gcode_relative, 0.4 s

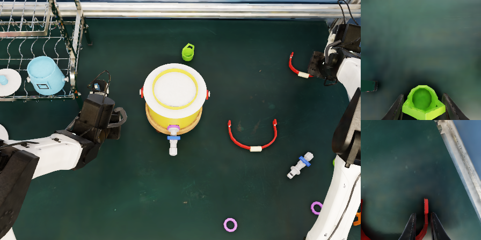R 571 -482 18, 52 -17 -83, -32 -95 0, 21. L 414 151 19, 70 -7 -71, -9 -100 1, 51. Camera -4 4 866, 43 -6 -90, -3 -100 5

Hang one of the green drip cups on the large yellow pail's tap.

T1 G91 G1 X-0.3 Y0.0 Z-0.3 A0.0 B0.0 C0.0 S22.4
T2 G91 G1 X-0.4 Y0.3 Z-0.6 A0.0 B0.0 C0.0 S52.2
